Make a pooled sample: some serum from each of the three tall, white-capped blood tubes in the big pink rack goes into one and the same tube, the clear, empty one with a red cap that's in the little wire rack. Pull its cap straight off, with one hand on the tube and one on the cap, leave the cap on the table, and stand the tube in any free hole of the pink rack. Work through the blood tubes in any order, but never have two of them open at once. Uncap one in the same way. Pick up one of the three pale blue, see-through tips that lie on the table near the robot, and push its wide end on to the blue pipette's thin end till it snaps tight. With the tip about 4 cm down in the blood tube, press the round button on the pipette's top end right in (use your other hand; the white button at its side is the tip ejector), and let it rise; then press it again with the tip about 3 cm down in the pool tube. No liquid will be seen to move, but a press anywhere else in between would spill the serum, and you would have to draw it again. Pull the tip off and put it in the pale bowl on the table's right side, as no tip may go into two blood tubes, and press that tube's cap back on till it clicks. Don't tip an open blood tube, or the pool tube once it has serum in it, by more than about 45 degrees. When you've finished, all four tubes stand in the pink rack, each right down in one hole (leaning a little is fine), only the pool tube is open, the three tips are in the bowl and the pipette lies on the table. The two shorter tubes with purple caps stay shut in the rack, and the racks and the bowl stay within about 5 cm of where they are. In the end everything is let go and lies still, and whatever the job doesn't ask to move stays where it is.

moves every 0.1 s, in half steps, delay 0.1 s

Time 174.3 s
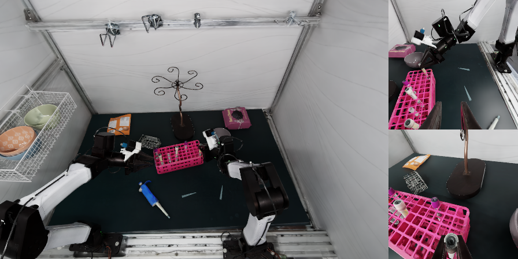C549 R502690388439542567578519560015 L457664352597524510510501400027

R489350478536494487490 L540516504500522498500
R474380454528478488490 L542518498500524498500
R460412431520464490490 L540516498499526496500
R437454398510440490490 L538514496499524496500
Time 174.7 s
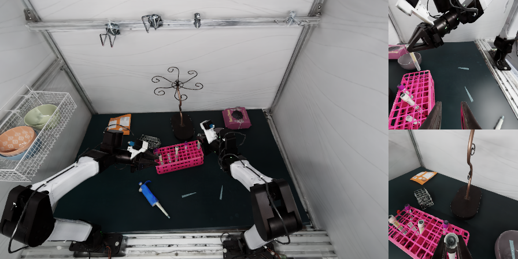C549 R500668385437531571575503566015 L462667355597525503502502400027

R418480376505424493490 L536514495497524496500
R409488361501412496490 L533514491495522497500
R405484354502408498490 L531512490495522497500
R416478364504414499490 L526512489493518497500
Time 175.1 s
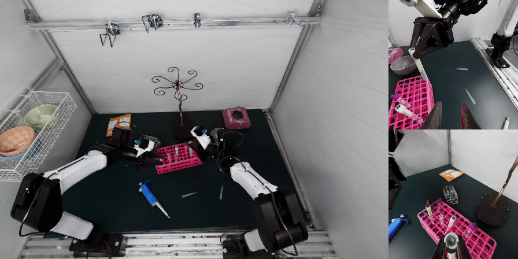C549 R489666369418532548550500586015 L467668357597525495494504400027

R424472375504422501490 L522510487493518497500
R445478399502438502490 L520508490493514497500
R459488418500452502490 L519506492493512497500
R479498445496468501490 L528502486491510498500
